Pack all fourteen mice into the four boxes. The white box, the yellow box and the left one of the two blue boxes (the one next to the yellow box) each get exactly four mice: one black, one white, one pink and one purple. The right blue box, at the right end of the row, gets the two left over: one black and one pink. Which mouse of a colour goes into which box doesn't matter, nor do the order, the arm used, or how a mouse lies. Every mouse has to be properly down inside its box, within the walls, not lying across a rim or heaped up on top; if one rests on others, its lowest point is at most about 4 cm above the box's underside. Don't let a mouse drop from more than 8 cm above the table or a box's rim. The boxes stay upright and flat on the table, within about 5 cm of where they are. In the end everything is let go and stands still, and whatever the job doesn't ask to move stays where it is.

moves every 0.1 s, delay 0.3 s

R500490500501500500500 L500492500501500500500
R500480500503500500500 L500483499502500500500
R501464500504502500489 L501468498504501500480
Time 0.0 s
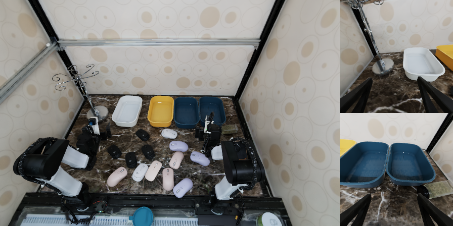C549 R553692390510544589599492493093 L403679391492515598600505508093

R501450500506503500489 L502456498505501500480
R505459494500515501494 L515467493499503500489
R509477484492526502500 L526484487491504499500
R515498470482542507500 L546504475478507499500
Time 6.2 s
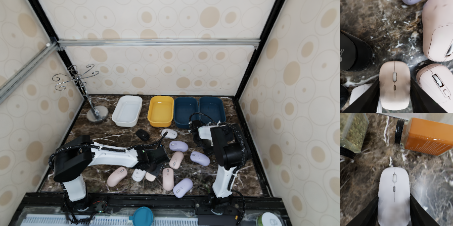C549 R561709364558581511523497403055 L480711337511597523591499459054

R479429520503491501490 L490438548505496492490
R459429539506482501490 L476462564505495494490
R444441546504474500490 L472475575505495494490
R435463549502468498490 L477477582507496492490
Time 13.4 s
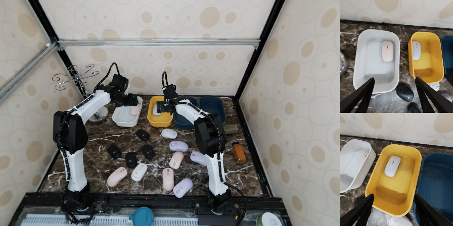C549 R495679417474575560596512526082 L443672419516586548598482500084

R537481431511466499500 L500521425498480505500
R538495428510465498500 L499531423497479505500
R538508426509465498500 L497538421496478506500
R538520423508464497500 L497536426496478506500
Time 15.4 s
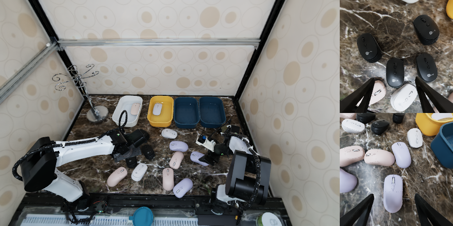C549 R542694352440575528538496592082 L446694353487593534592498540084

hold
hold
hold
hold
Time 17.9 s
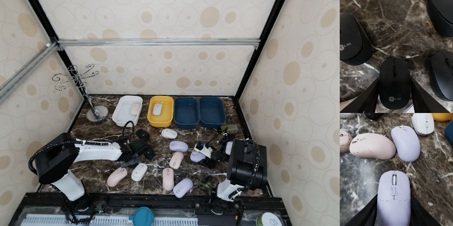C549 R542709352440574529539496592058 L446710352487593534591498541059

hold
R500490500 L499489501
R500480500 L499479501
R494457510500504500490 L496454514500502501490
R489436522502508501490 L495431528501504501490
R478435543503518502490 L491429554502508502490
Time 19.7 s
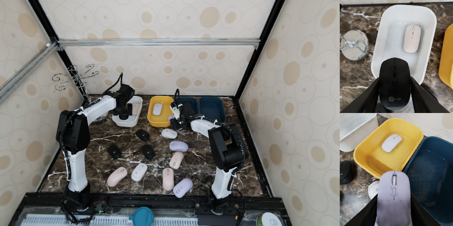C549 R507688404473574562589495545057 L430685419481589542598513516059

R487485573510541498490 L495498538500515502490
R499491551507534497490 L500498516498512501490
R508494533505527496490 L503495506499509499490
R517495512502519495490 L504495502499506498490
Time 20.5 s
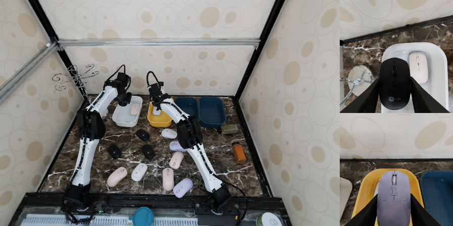C549 R489687444513565574599492489057 L424687445483588545598521496059

R508483508507505498490 L501494506503501498490
R507483507507504499490 L500499503
R504485506506503500490 L500499502
R503490505504502500490 L500499502
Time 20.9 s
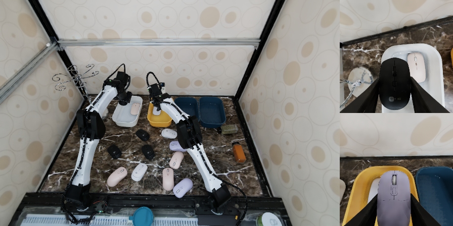C549 R491688443518566573598489486057 L425686445486588546598519493059

R502492503
R500493502
R499495502
R499496501
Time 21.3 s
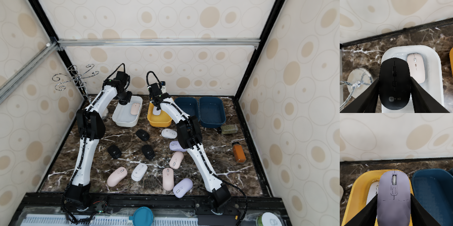C549 R492685444521563575598488482057 L425685446487587547598518493059

R500498501
hold
hold
hold
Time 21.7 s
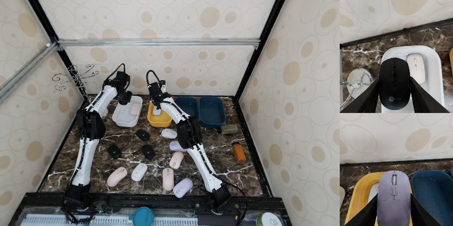C549 R492684444521562576598489482057 L425686446487587548598518493059

R500506500 L500504501
R500512501498500500490 L500510503
R501526503496500500490 L501523507
R502540504494500500490 L503533512
R501552505493500501490 L503543514
R500559504492500501490 L503551515
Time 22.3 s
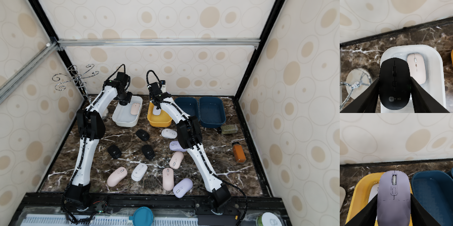C549 R492684445521561576598489482057 L425687446487587547598519493059

R501552503494500501490 L502548510
R501542503496500502490 L502540508
R501528503 L501526506
R500524502 L501517506
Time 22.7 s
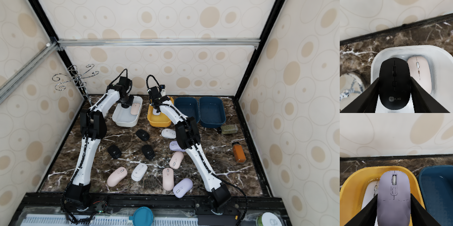C549 R491696445522565573598488482057 L426699449487587547598519493059

R501523500 L502515503
R502524498497499500490 L502515499
R502523498496499500514 L503515497497501500514
R502520498496499500508 L503515497497501500509
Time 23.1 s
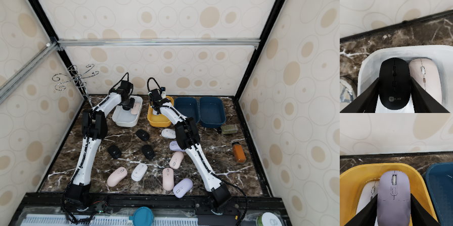C549 R491700446521565573598489482057 L426704451487586549598519494059

R502514499497500500505 L503515496497501500506
R502514499497500500500 L503516495496501500500
R502514498497500500500 L503515495496501500500
R502513498497500500500 L502513496496501500500
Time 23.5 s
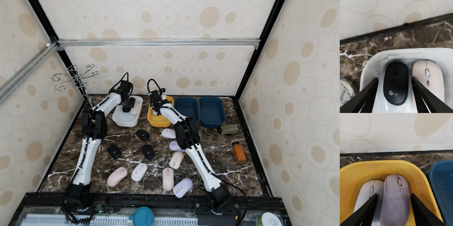C549 R491702446520565573598489482066 L426704452487585550598519495068

R501509498 L501507497
R501508498 L500492497
R500508497 L500480496501501500500
R500499496 L500454491503502500500
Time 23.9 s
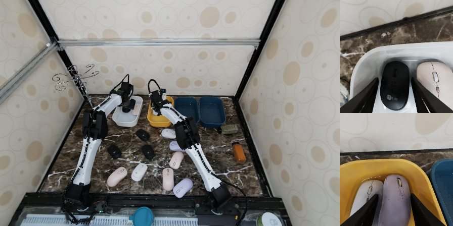C549 R492703447520566572598490482065 L426708452486587548598519494067

R500490495499499498500 L500429487505502499500
R499465490501498498500 L501404468507505498500
R498441486502498498500 L503386455510507497500
R491415472502492499500 L506399432509511496517
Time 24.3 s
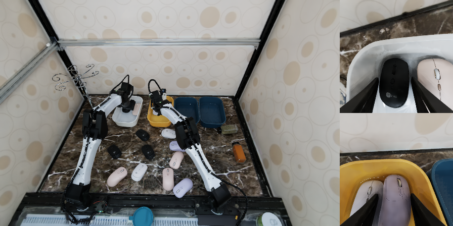C549 R492703447520566572598490482065 L425708449487588545598519493067

R483390463503486500500 L511420424508514495517
R467390446500475502520 L515453416504517494509
R453403435498467504520 L517473418503518494500
R448443424491460502511 L517482419502518494500
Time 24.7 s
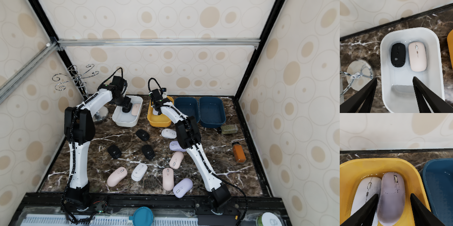C549 R493697443520568570598488484065 L424683431491588546598517487078

R447477421487457499500 L516480420503517494500
R448502421484455496500 L517480421504517494500
R450512420484455495500 L516484419503517494500
R452514423487457495500 L515497416501518495500
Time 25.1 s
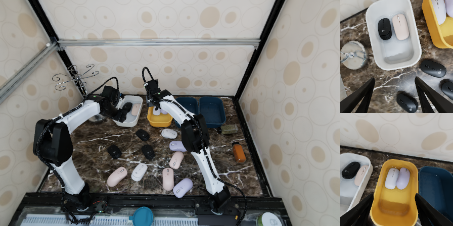C549 R480672426496571570599492514084 L426680399502591541595511471083

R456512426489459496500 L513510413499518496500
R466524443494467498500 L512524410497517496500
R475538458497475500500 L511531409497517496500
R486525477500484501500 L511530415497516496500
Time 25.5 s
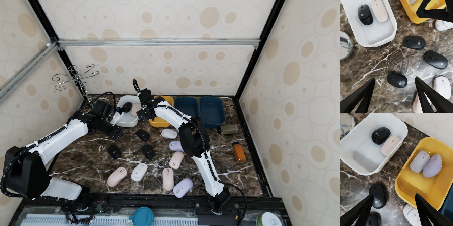C549 R467682407478584550587494549084 L429678375511591539591507458083

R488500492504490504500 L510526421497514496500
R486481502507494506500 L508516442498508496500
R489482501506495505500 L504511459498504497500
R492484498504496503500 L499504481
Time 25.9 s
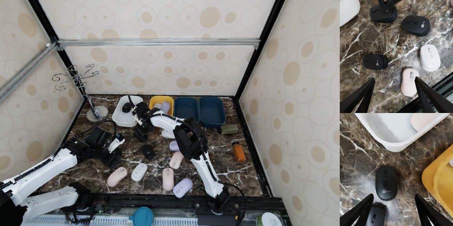C549 R461698391472590532571497571084 L431691340521593530578502438083

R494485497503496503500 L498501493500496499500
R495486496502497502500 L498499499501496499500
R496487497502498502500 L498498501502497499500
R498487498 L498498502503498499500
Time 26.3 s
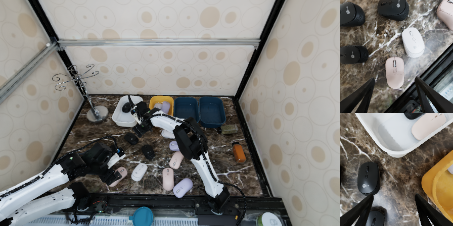C549 R459697393468588534569497572084 L433694327526593524572498431083

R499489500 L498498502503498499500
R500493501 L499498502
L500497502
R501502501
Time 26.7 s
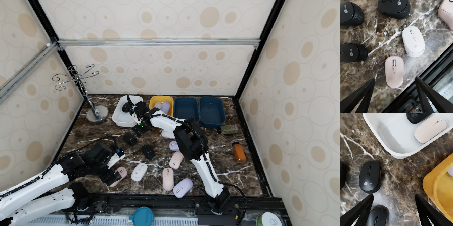C549 R458695392466588535567497574084 L433695326525594524574497432083

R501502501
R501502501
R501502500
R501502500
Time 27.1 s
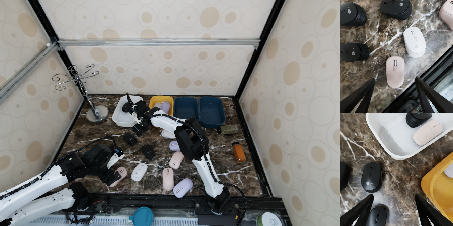C549 R458693392465587535567497574084 L432694327525593526575498433083

R501502501
R501502500
hold
R501502500
R494502498 L501504500
R487502495500499500500 L501509501
R471507488500497500500 L501519501
R457513482500496500500 L502526502500501500500
R451531479499496499500 L503528503
R455547479498497497500 L505527505
R471551488498500497500 L506523506503501498500
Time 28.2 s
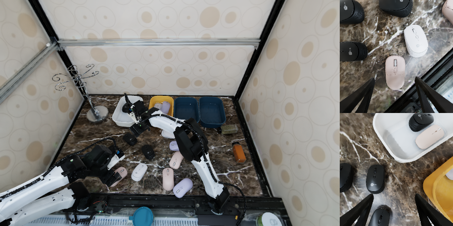C549 R453692390463586536565497576084 L432698326525593525574498433083

R483545497 L506519506503501497500
R492529504501503500500 L507512506503501497500
R495520507502503501500 L506508506503501497500
R498517505501503500482 L505504505502501498482
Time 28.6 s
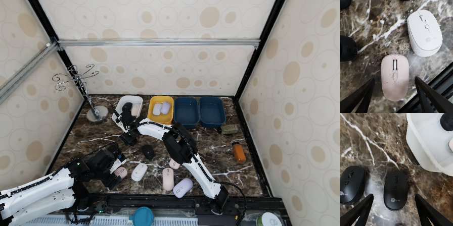C549 R439703382462587531560498580084 L432707326524594524574498433083

R501518503500502498482 L503503503502501498482
R502519501499502497490 L502502502501501499490
R503520501499502497500 L501502501
R503519501499502497500 L501502501
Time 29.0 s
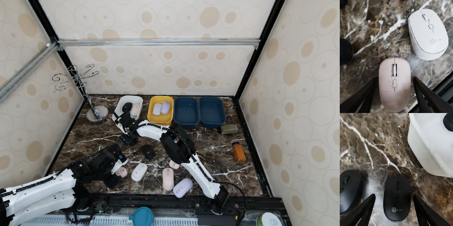C549 R437705384460586533561498579072 L433710327526593526574498433071

R503519501499502497500
R503516500499502497478 L500501500500501500478
R502511499499501498478 L500500499500501500478
R501504499499500500488 L500500499500501500487
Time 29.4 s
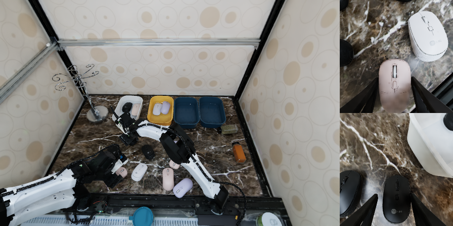C549 R437705384461586533561497579067 L433710327526593527574498433066

R501504499499500499488 L500500499500501501487
R501504499499500499488 L499501499500500501487
R501503499
R501503499
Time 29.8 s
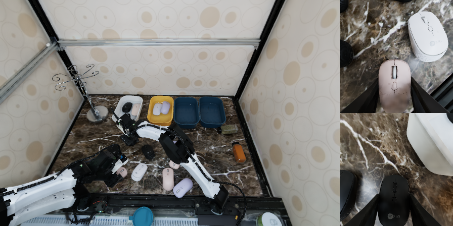C549 R438708384462586533562497578058 L433710327526593527574499433058

R501503499
R501503499
R501503499
R501503499
R501503499
R501503499
R501503498
R502503498
R502487498
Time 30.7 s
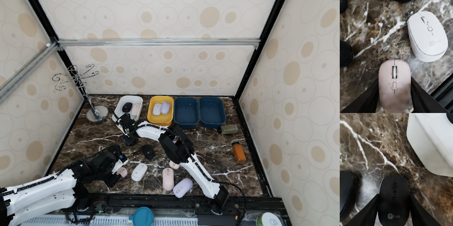C549 R438708385462586534562497578058 L434710327526593527574499432058

R502472498
R503438498
R503406499
R512397508503503504490 L499492500
R526407512503505504490 L500483500
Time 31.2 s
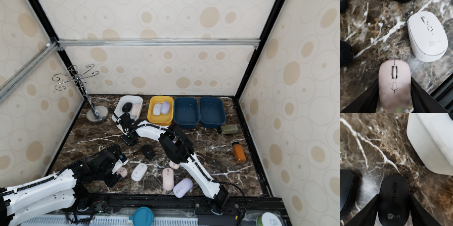C549 R438708384464587532562497578058 L434710327526593527574499432057

R556437518501510501490 L506462510498498500490
R574446530502514502490 L514440523499495498490
R586446541504518504490 L531437548500490494490
R586444546507519507490 L538451561499486493490
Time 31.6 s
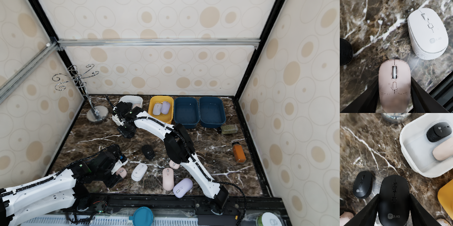C549 R440688385466589531563497577058 L433709326524594525574499432057

R581448545509518508490 L542472569497483493490
R577455543510517507490 L549479576499482490490
R575460544511516507490 L555474584503480486490
R575461545512516506490 L558470589505479485490
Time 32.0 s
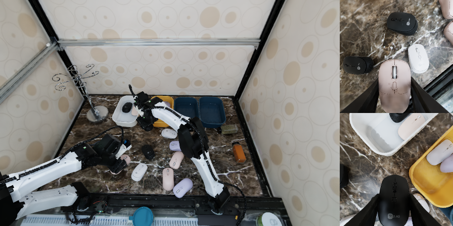C549 R469684396477592532577497563058 L441694339522594525580497440057

R577461545512515506490 L557470590505479485490
R577460546513515505490 L555471589504479486490
R577464546513514505490 L552474588504478487490
R577469545512514504490 L549477586503478488490
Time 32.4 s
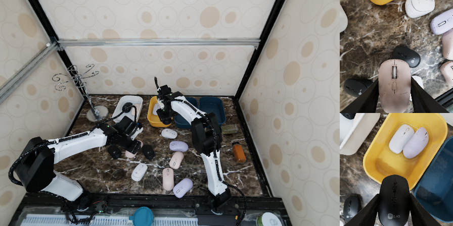C549 R497685407485592536589497545058 L456691362522594525589491455057

R576476546512513503490 L546480583502478489490
R576482549512514502490 L542483582501477490490
R576488550511514501490 L537487577501477492490
R577490550510514501490 L532491571501478493490
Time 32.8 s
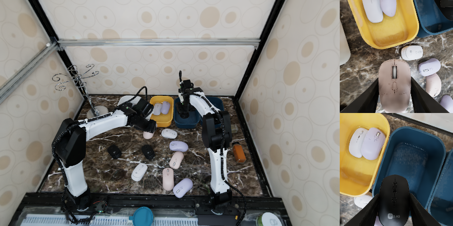C549 R525684418492591540597497525058 L476686389527591532594481473057

R574483548510513500490 L519499553500482495490
R571478544509512500490 L509506536499486497490
R553477532508508500490 L497507517498491500490
R536479520506505499490 L493502510499494501490
